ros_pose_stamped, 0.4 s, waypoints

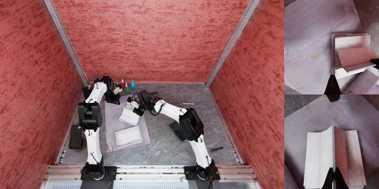R 387 106 79, 22 57 -79, 92 -39 -2, 3. L 440 228 100, 4 -39 -92, -36 -86 35, 0. Camera -118 62 891, 63 -1 -77, 0 -100 1
right_pose: {position: {x: 0.3867, y: 0.1065, z: 0.0790}, orientation: {x: -0.789, y: -0.521, z: -0.265, w: 0.189}}
right_gripper: {position: 0.0025}
left_pose: {position: {x: 0.4398, y: 0.2284, z: 0.1001}, orientation: {x: 0.964, y: -0.176, z: 0.057, w: 0.192}}
left_gripper: {position: 0.0000}

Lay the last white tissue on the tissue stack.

right_pose: {position: {x: 0.3880, y: 0.1083, z: 0.0545}, orientation: {x: -0.794, y: -0.519, z: -0.255, w: 0.185}}
right_gripper: {position: 0.0000}
left_pose: {position: {x: 0.4398, y: 0.2284, z: 0.1003}, orientation: {x: 0.964, y: -0.176, z: 0.058, w: 0.192}}
